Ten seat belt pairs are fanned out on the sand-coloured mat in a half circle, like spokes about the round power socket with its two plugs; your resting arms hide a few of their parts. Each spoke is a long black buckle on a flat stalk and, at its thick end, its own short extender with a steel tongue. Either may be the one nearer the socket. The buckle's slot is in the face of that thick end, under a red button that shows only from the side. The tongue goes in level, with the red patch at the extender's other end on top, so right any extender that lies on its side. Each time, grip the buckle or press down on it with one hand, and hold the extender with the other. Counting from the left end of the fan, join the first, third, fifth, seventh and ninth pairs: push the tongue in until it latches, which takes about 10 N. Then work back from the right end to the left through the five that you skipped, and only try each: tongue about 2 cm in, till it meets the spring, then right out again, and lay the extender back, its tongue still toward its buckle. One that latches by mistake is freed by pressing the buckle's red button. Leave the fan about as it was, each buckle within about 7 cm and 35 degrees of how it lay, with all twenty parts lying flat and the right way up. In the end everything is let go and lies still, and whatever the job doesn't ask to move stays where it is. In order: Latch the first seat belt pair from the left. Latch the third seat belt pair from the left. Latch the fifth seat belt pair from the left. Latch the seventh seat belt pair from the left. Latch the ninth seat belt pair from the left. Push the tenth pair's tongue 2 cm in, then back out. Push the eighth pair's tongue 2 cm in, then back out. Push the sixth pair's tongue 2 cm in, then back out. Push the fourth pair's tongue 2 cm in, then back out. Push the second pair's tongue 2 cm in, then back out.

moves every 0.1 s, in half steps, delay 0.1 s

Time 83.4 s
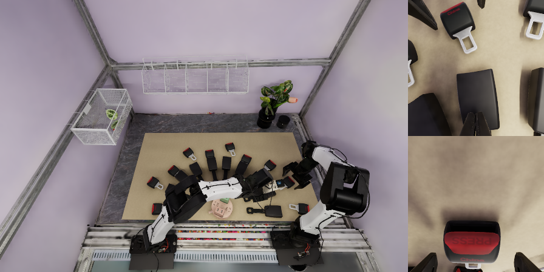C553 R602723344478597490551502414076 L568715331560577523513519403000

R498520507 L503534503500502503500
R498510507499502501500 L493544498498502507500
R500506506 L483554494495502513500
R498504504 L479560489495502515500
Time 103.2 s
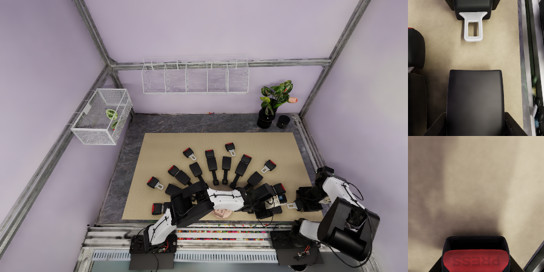C553 R608725316489599498507499400051 L572724313567574505506501400049

R507486516506500495490 L489516502500494506490
R498488513504502496490 L473536498498494513490
R487492507503504497490 L461554493495494521490
R477494502 L442578488493494531490
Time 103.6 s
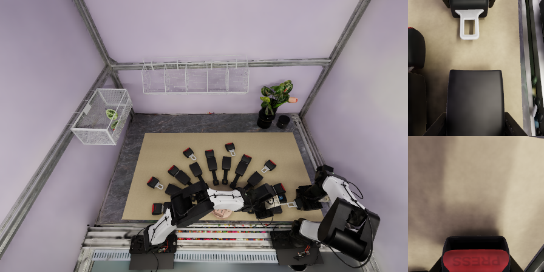C553 R607724318490600500509500400051 L572724313567574505507501400049

R472494499 L426602482490494539490
R473498492 L414618479490494545490
R475504488497506500490 L403634475487494550490
R481508482496504501490 L402636477487494550490
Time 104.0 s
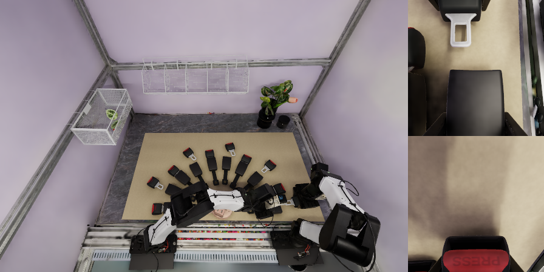C553 R604723319492600502510503401051 L572724313567574506507501400049

R484510482494504503490 L400640478485494552490
R491508484496504501490 L402638477487494550490
R492508486 L403638475487494550490
R492506486 L403636475487494550490
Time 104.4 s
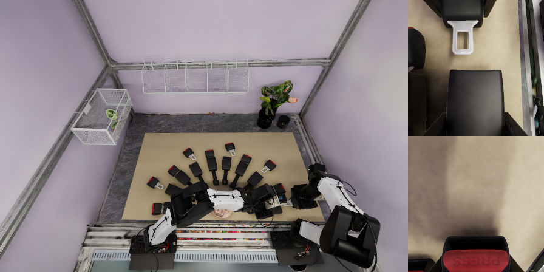C553 R603724318492600501510502401051 L572724313567574506507501400049

R493506487 L403636478487494550490
R495504488 L403638478487494550490
R495504488 L402638477487494550490
R495504491 L402638477487494550490
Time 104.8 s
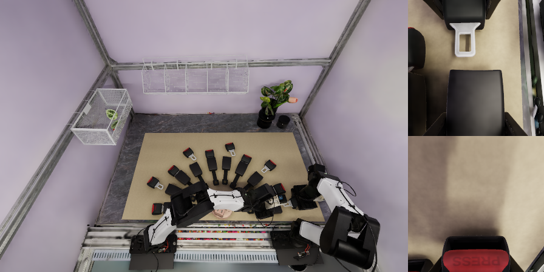C553 R602724318492600501510502400051 L572724313567574506507501400049

R497502494 L402638477487494550490
R499502496 L403638475487494550490
L403638475487494550490
L402636477487494550490
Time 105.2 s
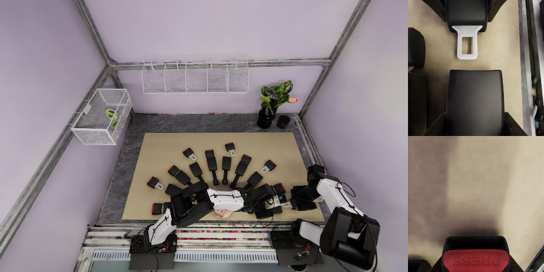C553 R602724317492600501509501400051 L572724313567574506507501400049

R499500496 L402638477487494550490
R499500496497502500490 L402636477487494550490
R496502490 L403636475487494550490
R493504487497506500490 L402638477487494550490
R492504486 L402638477487494550490
R493504487 L402638477487494550490
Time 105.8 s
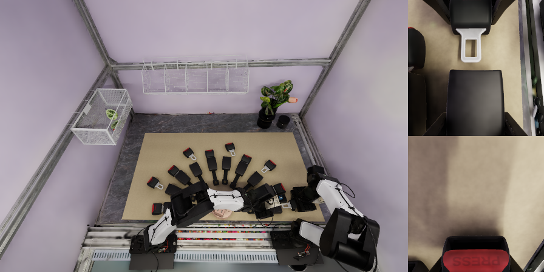C553 R601725315491600500506500400051 L572724313567574506507501400049

R496502493 L402638477487494550490
R499502496 L403636475487494550490
L402636477487494550490
L402638477487494550490
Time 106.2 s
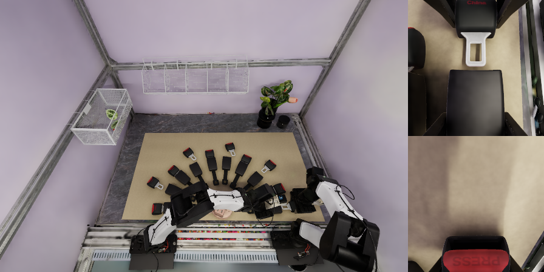C553 R600725314491600499506500400051 L572724313567574506507501400049

L403636478487494550490
L402636477487494550490
L403636475487494550490
L403638475485494552490
L402638477485494552490
L403636478487494550490
R503502500502502496490 L403636475485494552490
R504504502502504490490 L403638475485494552490
R501506501503504489490 L403636475487494550490
R497506506503504489490 L403636475487494550490
R491504505502504493490 L403638475485494552490
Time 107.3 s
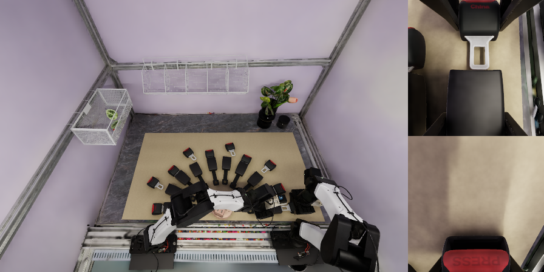C553 R600726313496600499506499400051 L572724313567574506507501400049

R484502504 L403638478485494552490
R476504503 L403636478487494550490
R469504502503504506490 L403636475487494550490
R462502500502502511490 L403636475485494552490
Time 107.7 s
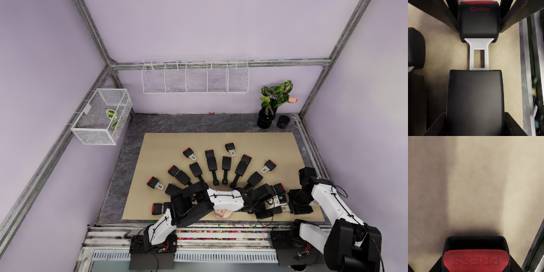C553 R599725314501600499506499400051 L572724313567574506507501400049

R455502498501502518490 L403636475485494552490
R448502494498500527490 L402636477487494550490
R442500488495500532490 L403636475487494550490
R451498488495500530490 L403636475485494552490
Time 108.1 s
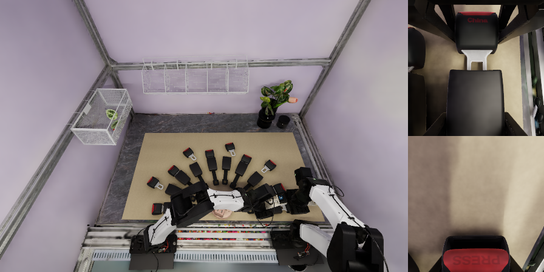C553 R595726314498600500506501400051 L572724313567574506507501400049

R447498484493498531490 L402636477487494550490
R447498484493498531490 L402636477487494550490
R448496485493498531490 L403638475485494552490
R454496486493498528490 L403638475485494552490
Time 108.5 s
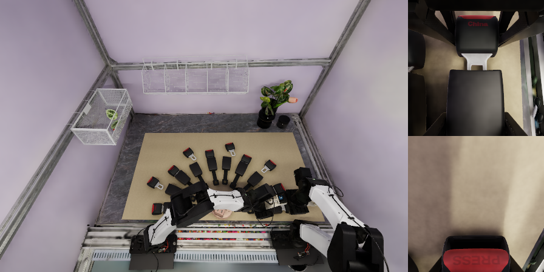C553 R594726314496600500506501400051 L572724313567574506507501400049

R457496486493498528490 L403636475487494550490
R457496486493498525490 L403636475487494550490
R457496486493498525490 L402636477487494550490
R457496486493498525490 L403636478485494552490
R458496487493498525490 L403636478487494550490
R458496487493498525490 L403636475487494550490
R459496486493498525490 L403638475485494552490
R459496486493500525490 L403636475487494550490
R459496486493498525490 L402636477487494550490
R476496495498496518490 L403636475487494550490
R494496503503494509490 L403636478487494550490
R526496517507492499490 L403636478485494552490
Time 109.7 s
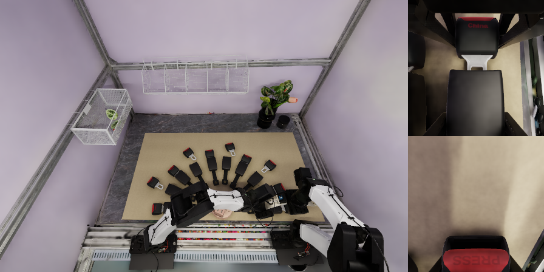C553 R594726314494600501506501400051 L572724313567574506507501400049

R557494526512490486490 L403636478485494552490
R574494527510490488490 L403636475487494550490
R591494527509490486490 L405636474487494550490
R601496523506492483490 L413628477488494546490
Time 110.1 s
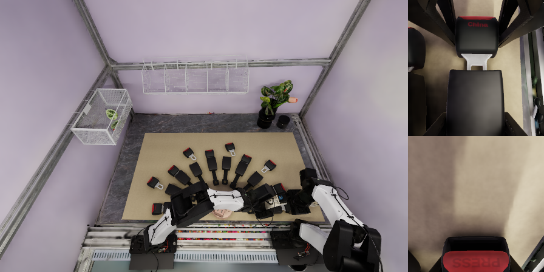C553 R598726314486599501504502400051 L572724313567574506507501400049

R597496522506492483490 L420620482490494542490
R573496520506492486490 L452570490494494522490
R557498518505496485490 L485522498498494504490
R549498520506498480490 L492510500500494500490
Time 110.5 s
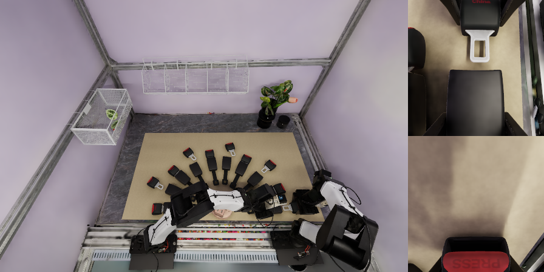C553 R602726313482598500506501400051 L572724313567574506507501400049

R549498520506500478490 L497498503502494496490
R547498519505502479526 L494500503501494499514
R547498519505502479526 L491502503501496499510
R543492517505502479520 L491498503501496499507
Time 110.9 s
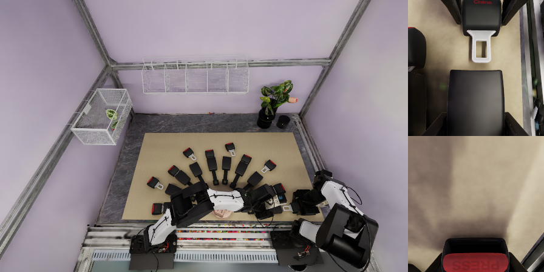C553 R604726313485599500505500400075 L572724314568573508509502400059

R529486511506498483500 L490494498
R518452511516496482500 L490458498502498493500
R512422510526494478500 L490422498503498486500
R512402522533494477500 L487394504505494482500
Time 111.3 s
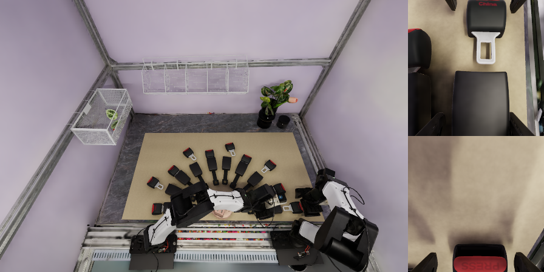C553 R608720316495600508506508401076 L572723314568573509510503401058

R508402526535494479500 L488370511506488478500
R487438545520486492500 L470398539503470486500
R471468565510478502500 L451444562497454497500
R447490599500464511500 L425488592491432511500
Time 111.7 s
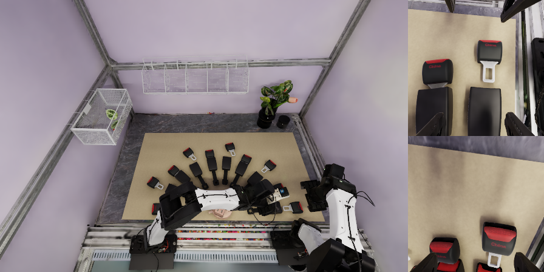C553 R607707322502597523516522404076 L572705317575564518519504402058

R431498622494454517500 L405510621487416518500
R418494647494446520500 L399508632485412516460
R411490657492444521500 L408492630487416512460
R414488651494446520500 L436476601491438503460
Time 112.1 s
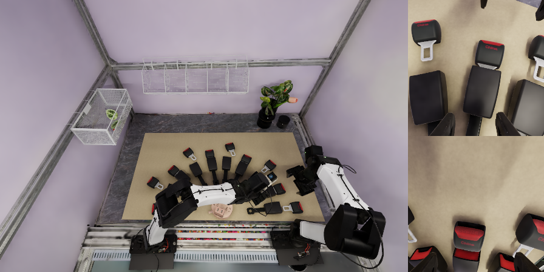C553 R596708342489599511540514410076 L560709336557572540555502417019

R419492636491448519500 L458472572494456500481
R437498600492460515500 L473490536496476501495
R451500573492472512500 L484500515497488503500
R469510543493484510500 L491514508497494506500
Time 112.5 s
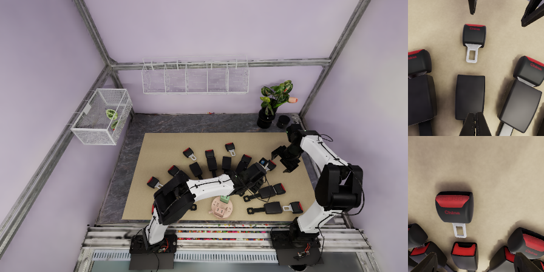C553 R587708363482598505559514420076 L557705344551572548568500427000

R479516533493492507500 L493524507497496506500
R485524522491496505500 L494532508497496508500
R487528521491496505500 L493534510497496508500
R487522515494498505500 L493526510498496507500
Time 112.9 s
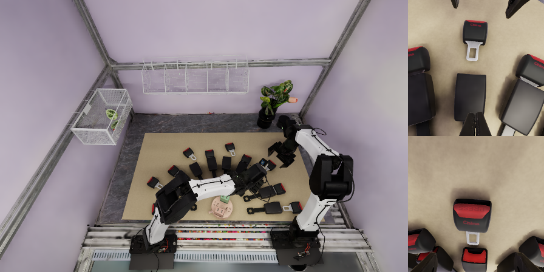C553 R586711369482598500560511421076 L557709345549574547568501427000

R487516512496498504500 L493518510497496506500
R487506507 L493508510498496504500
R487502507 L491504508
R487502504 L488504508
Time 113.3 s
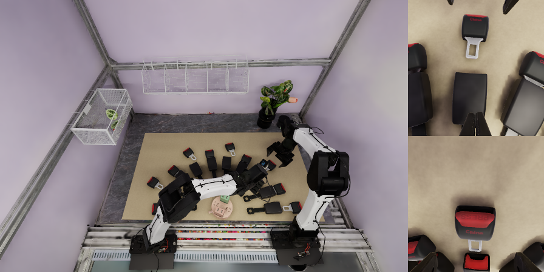C553 R586712370482598499560511421076 L558710345548574547568501427000

R487504501 L487506507
R487504501 L488506505
R489504500 L488506505
R492502500 L490504507
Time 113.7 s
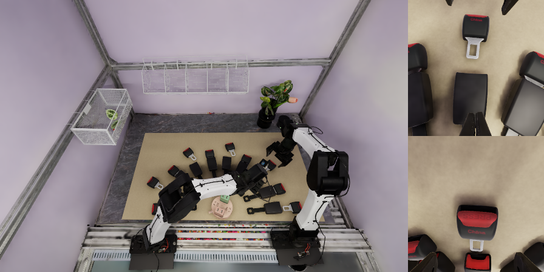C553 R585713370481598499561511421076 L557710345548575547569501427000

R497500500 L493504504
L496502501
hold
hold
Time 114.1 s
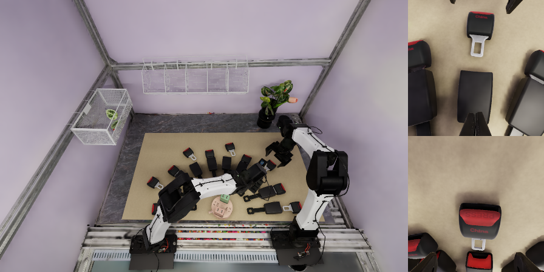C553 R584713370480598498561511421076 L556711346546575547570502428000

hold
R500500500 L500502500
R500502500 L500504500499500501500
R500510500497502500500 L501512504498500504500
R497516500496502501500 L504520507497500506500
R497528500492502500500 L507524510497498506500
R497534500490502501500 L505526512497498506500
R499540501489502500500 L503522509
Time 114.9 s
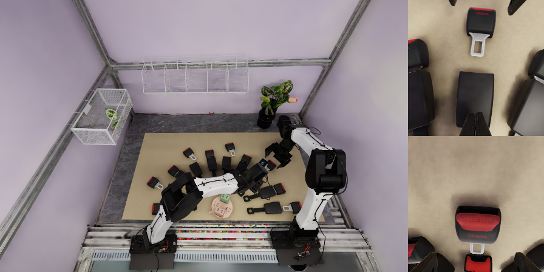C553 R584717369480598494561508421076 L557714347544577546570503429000

R499540501489500500500 L501518507
R497536503490500501500 L501516504
R497532503492500500500 L501518504
R499522501 L500518503
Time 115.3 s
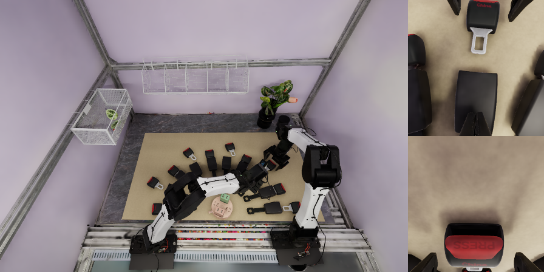C553 R584723369479597487561502420076 L557717347543578546570503429000

R500516503497500500500 L499518501
R498506504 L492528497497500503500
R498504504 L482540492494502508500
R500502503 L476548489492502512500
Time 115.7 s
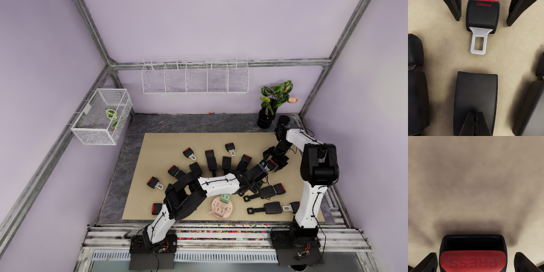C553 R584725369479597485561501420076 L557718347543578546570503429000

L474550486491502514500
L476542486492502512500
L479538487494502511500
L479538487494502511500
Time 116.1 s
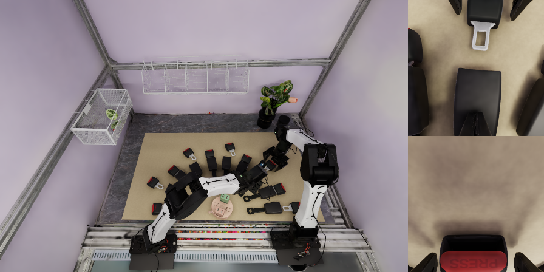C553 R584725369479597486561501420076 L557719347542579545570504429000

L479538487493502510500
L479538487493502510500
L479538487494502511500
L479538487494502511500
L479538487494502511500
L479538487494502511500
L479538487494502511500
R499500499500500500460 L475542485492502512500
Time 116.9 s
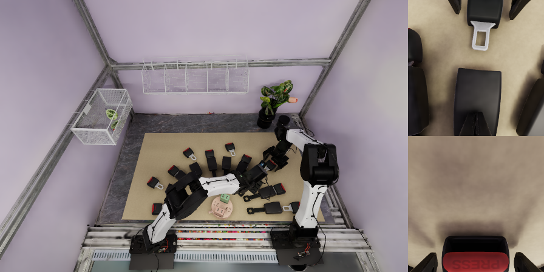C553 R584725370479597486561502420076 L557719347542579545570504429000

R500500500500500500460 L474546483491502514500
R499500499499500501477 L461560476488502519500
R499498496499500501485 L452574469483504526500
R500490494499500501485 L436594461479504533500
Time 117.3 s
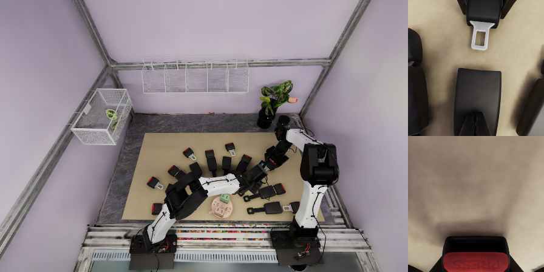C553 R584725370479597486561502420050 L557719347542579545570504429000

R500482494499498501485 L422614452475504540500
R499480496499496501490 L411630446471504546500
R500478497499492501490 L402646438468504551500
R500480500501492501490 L399652438467504553500
R500482500501492501490 L395658437466504554500
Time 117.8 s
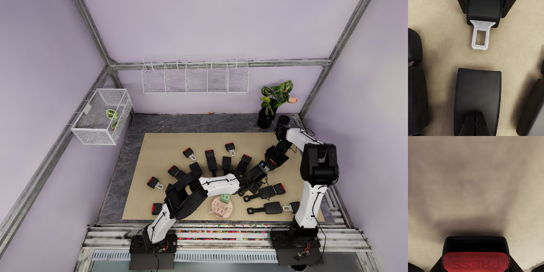C553 R584724370479597486562502421050 L557719347542579545570504429000

R500486497 L395658437466504554500
R500486497 L395656437467504555500
R499488499 L395656437467504555500
R499488499 L395656437467504555500
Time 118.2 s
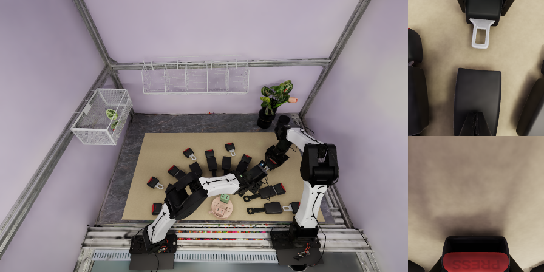C553 R584724370479597486563503422050 L557719347542579545570504429000

R493488496500500500490 L395656437467504555500
R489492491 L396656438468504554500
R485494487 L395656437467504555500
R485494484 L395656437467504555500
